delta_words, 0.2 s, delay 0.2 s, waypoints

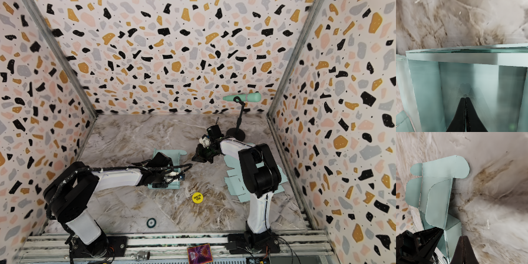R -9 792 509, -69 72 9, 72 69 -4, 0. L -146 835 427, 21 89 41, -1 42 -91, 0. Camera 858, 1 75 66, 100 -1 0

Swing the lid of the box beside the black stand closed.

R left 27 down 32 away 12 ccw 3 tipleft 4 open 1 L left 7 down 19 near 5 ccw 1
